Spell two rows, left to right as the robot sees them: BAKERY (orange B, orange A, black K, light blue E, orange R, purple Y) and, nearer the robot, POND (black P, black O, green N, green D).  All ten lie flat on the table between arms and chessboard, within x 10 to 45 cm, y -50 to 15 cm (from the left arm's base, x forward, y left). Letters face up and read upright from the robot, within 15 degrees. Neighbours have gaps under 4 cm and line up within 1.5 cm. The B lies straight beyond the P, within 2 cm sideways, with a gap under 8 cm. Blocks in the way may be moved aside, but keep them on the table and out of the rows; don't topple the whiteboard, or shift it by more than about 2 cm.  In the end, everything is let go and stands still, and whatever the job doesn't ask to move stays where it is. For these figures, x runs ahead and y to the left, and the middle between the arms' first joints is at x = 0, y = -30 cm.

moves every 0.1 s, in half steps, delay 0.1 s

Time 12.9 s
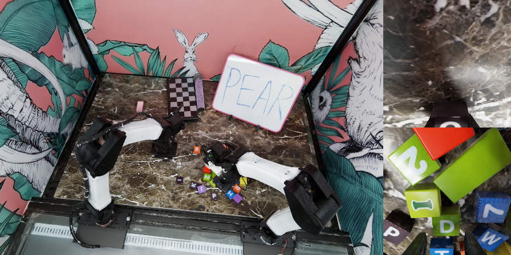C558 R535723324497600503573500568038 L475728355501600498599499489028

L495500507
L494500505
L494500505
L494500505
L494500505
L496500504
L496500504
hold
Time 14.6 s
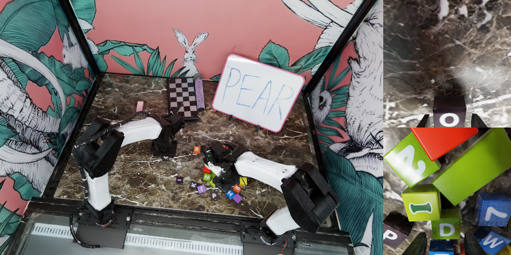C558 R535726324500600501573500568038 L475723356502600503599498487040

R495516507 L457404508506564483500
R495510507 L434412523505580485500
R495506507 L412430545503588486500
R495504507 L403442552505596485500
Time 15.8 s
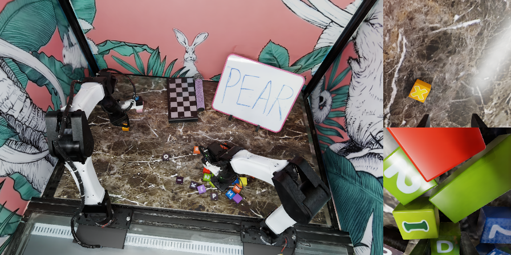C558 R534728325500600500573500568028 L427706390526597504533495406040

R500464498507500505490 L467494528514542482500
R502446498511500509490 L489494511509526485500
R502434498513508513490 L510494495501518486500
R502432496513516513490 L519494492499512486500
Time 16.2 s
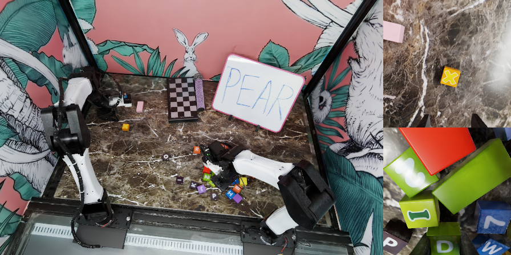C558 R534722326496600505573500568028 L420706395528596506519501402040

R484448506503538506490 L519494492499508486500
R464462520492560501490 L519496490497506488500
R425480552486582497490 L519496490497504488500
R395494573483598496490 L519496490497504488500
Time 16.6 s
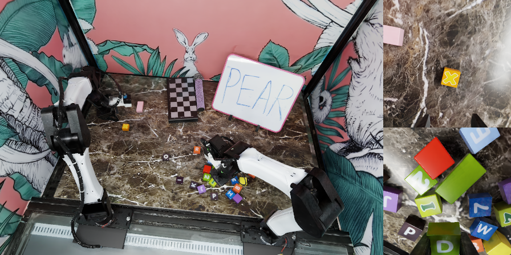C558 R528715331494600507586502550028 L420706395530595506517501401040

R375506589486602497490 L515496490497504490500
R369510594490602499490 L511498493499502492500
R388524582492582501490 L508498495
R406536566494564499490
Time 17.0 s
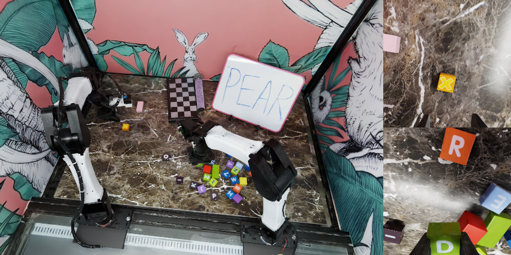C558 R504717350494600505600505507028 L422705394534594505515499401040

R447546534491540493490
R473550511491524491490
R497540494491512489490
R505532489491506489490
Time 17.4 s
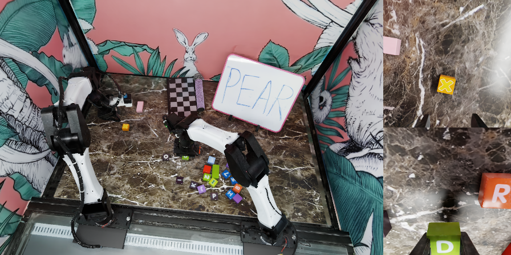C558 R496725355497600502600503491028 L423705394535594505515499401040

R503518492495504492490
R503512492497502494490
R503506492
R503506492
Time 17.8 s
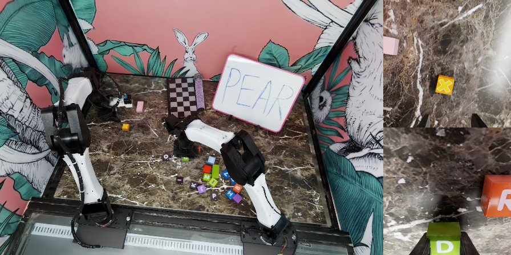C558 R496727355498600500599502490028 L423706394535594504515499401040

R503506492
R503506492
R505506491
R505504493
R506502497
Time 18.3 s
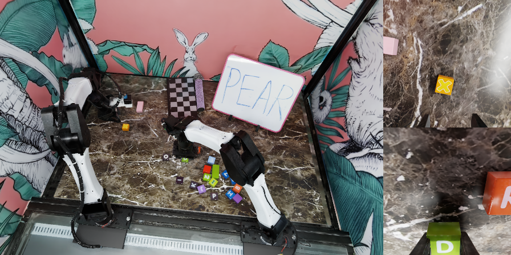C558 R496727354499600500600501490028 L423706394535594504515498401040

R506502499
R504502500 L498498502
hold
hold
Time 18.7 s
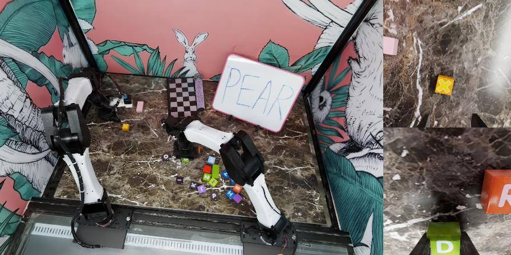C558 R497727354500600500599500490028 L423706394535594504515499401040

hold
hold
R500492500500500502514
R500484500502500502510
R500464500505500506509
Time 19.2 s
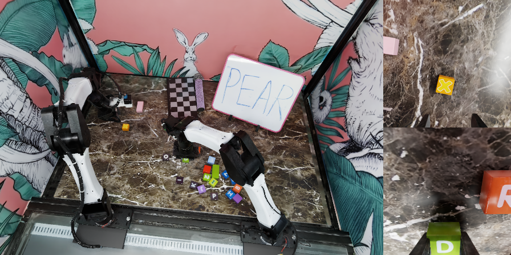C558 R497727354500600500599500490039 L423706394535594504515499401040

R500446500507498507500
R500426504511486513500
R503410506518472516500
R525412505520442514500
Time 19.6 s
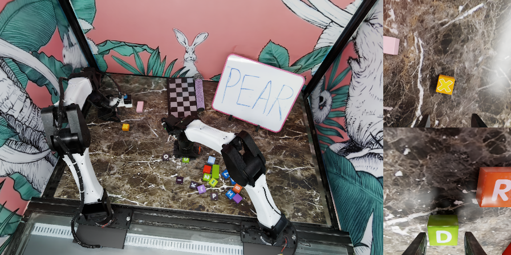C558 R497722354498600502600502493038 L423705394534594505515499401040

R547424505521416510500
R583448504522398504500
R611466505522388500500
R627474505524382498500
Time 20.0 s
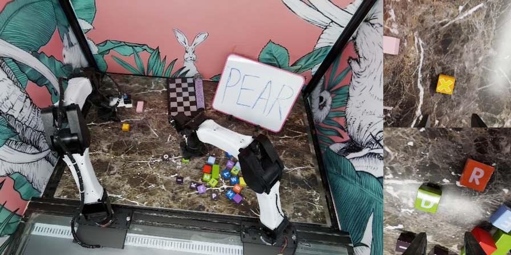C558 R510716350496600504594502534038 L423705394534594505515499401040

R625474507528380499500
R619478506530386499500
R619482504530394497500
R603498501520420496500
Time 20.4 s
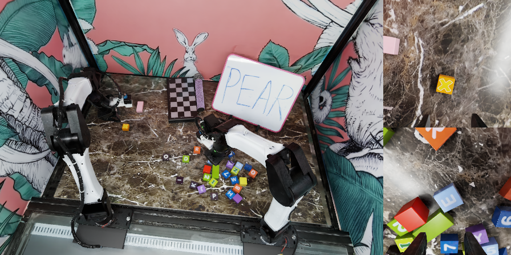C558 R533715347495600509567496575038 L423705394534594505515499401040

R586514499512442495500
R553526503502464498500
R528534503496478498500
R507528509496486500500
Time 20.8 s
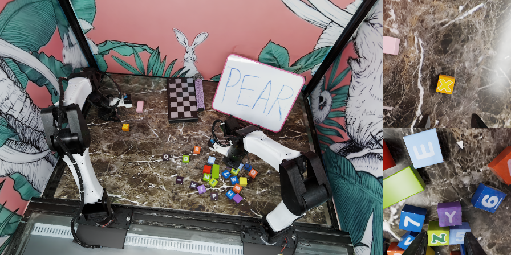C558 R545719346498600508550494586038 L423705394534594505515499401040

R499530508494490501500
R499518508498494502500
R497506510502496504500
R497498512505498506500
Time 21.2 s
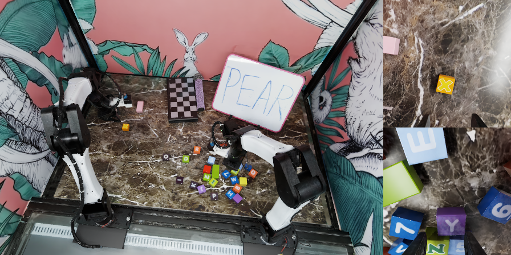C558 R545723346500600503547497588038 L423705394534594505515499401040

R497496512505498506500
R497496510505498506500
R497496510505498506500
R497496510505498506500
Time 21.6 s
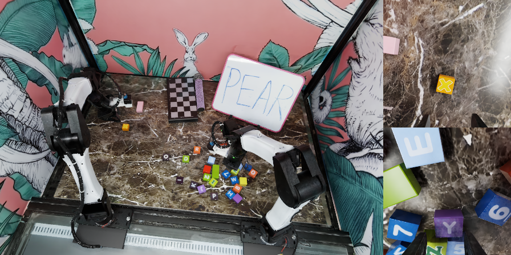C558 R545723346500600504547496588038 L423705394534594505515499401040

R497496508503498506500
R496496504
R496496500
R496496500
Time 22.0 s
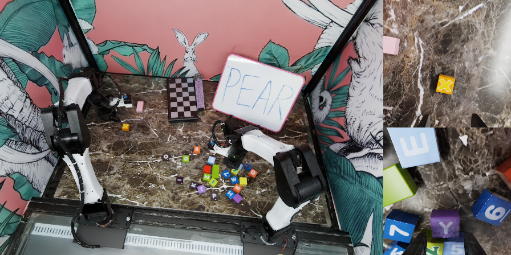C558 R545723347499600505547496588038 L423705394534594505515499401040

R496496500
hold
hold
hold
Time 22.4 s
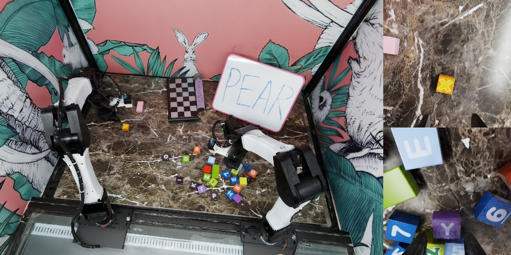C558 R545723347498600505546497589038 L423705394534594505515499401040

hold
R498502502500502500500
R496508504498504498500
R496514504496504498500
R498522504494502497500
R498528502492502497500
R498528502491502495500
R498520504494502497500
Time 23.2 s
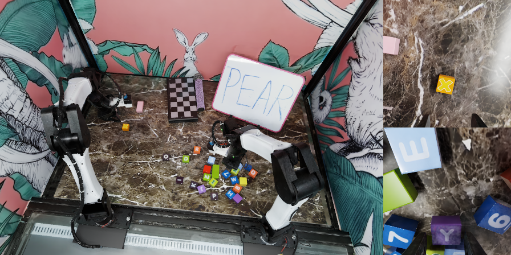C558 R545726347499600502546499589038 L423705394534594505515499401040

R498514504496502498500
R498510502
R498510500
R498510500
R500510500
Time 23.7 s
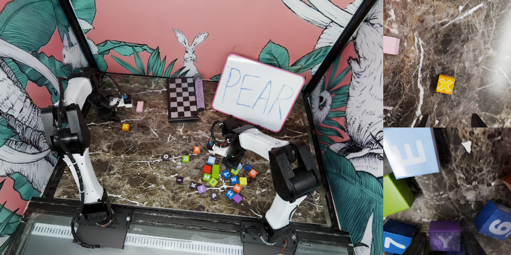C558 R544727348499600502546499589038 L423705394534594505515499401040

R500508500496502498461
R498504502498502498461
R500502500500502498472
R502502496498502498472
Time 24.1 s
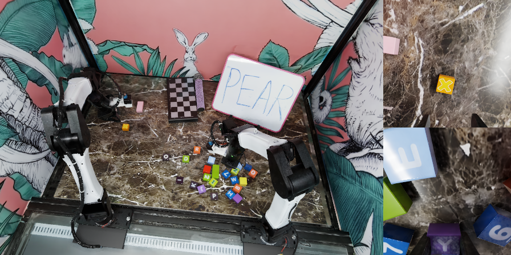C558 R544727349499600501547500588029 L423705394534594505515499401040

R502502496498502498472
R502494496500500500490
R502486496
R504470496504500502490
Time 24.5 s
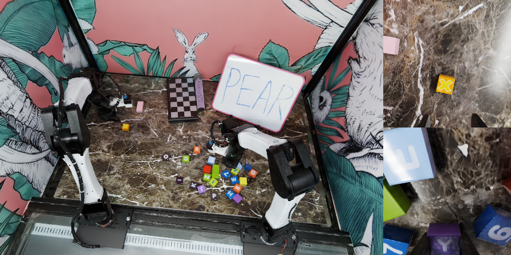C558 R544727348499600501548500588029 L423705394534594505515499401040

R502454496508500503490
R502440498513504505490
R500434498515510507490
R494448501509532505490
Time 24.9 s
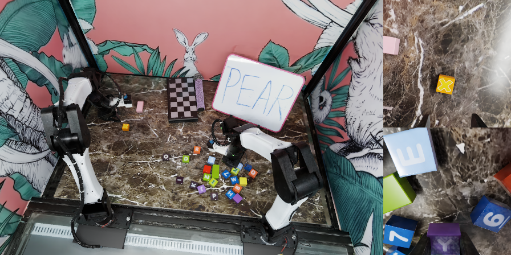C558 R544721348497600505549497587029 L423705394534594505515499401040

R488464501502554504490
R468478517496582504490
R451484531494602505490
R434494543493616507490
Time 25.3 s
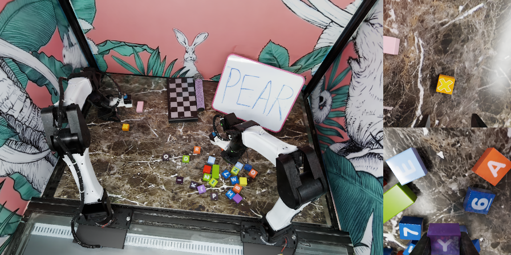C558 R540717352497600507574498567028 L423705394534594505515499401040

R429498548493626507490
R427498548495620507490
R425496550497612508490
R438498541499584506490
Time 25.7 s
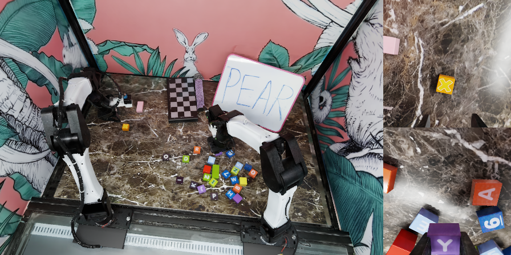C558 R528717361496600506599503517029 L423705394534594505515499401040

R449502533498562504490
R470516517496536498490
R483528508494520497490
R494538499491510493490
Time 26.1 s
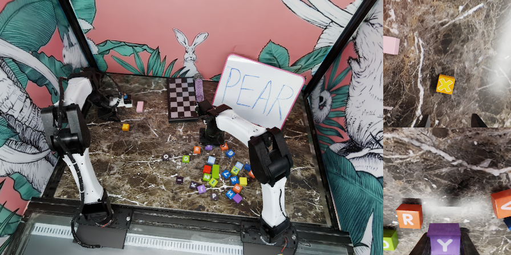C558 R521720366496600506600505492029 L423705394534594505515499401040

R498542498489504493490
R498534500493502493490
R498526500495500494490
R498514500
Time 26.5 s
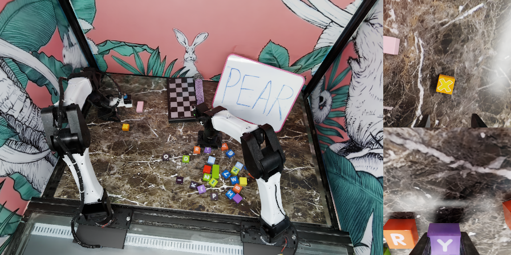C558 R521726365499600500599501489029 L423705394534594505515499401040

R496506502
R496502502
R496500502
R496500502
R496500502
R496500502
R496500502
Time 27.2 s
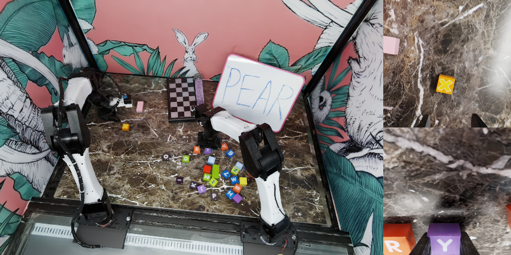C558 R521727365499600499599501489029 L423705394534594505515499401040

hold
hold
R502500504
R502500504
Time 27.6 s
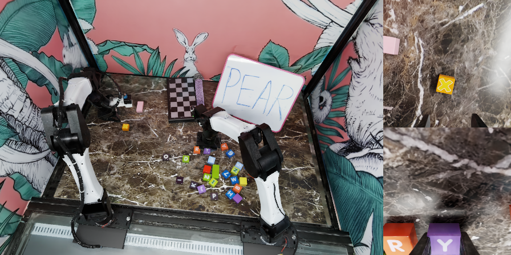C558 R521727365500600499599500490029 L423705394534594505515499401040

hold
hold
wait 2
R500490500500500502514
R500482500502500502514
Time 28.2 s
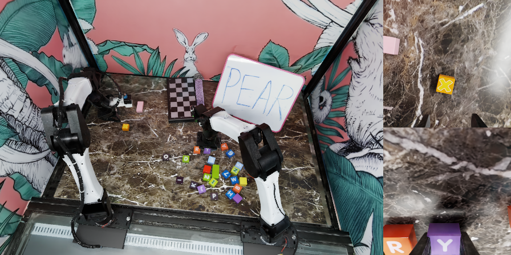C558 R521727366500600500599500490029 L423705394534594505515499401040

R500462500504500504512
R500444500509500505500
R504426498513506509500
R506410497517512512500
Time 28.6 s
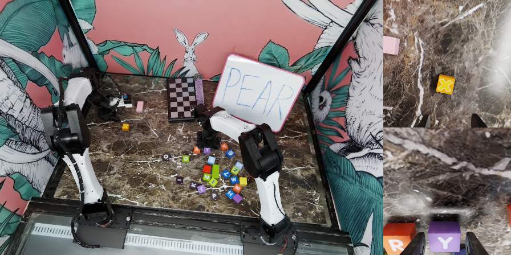C558 R521726366500600501599501490041 L423705394534594505515499401040

R536416474518528514500
R565438449513542513500
R603466411507556511500
R626478399507564511500
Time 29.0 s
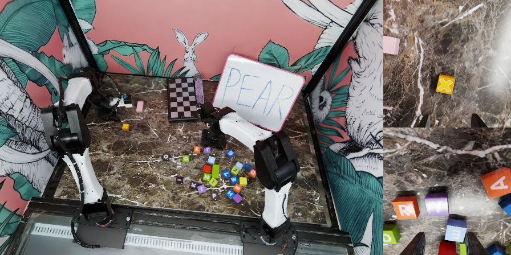C558 R528715358496600508597506475041 L423705394534594505515499401040

R622490399509562511500
R607498409509554511500
R568514443505536506500
R543528465498524502500
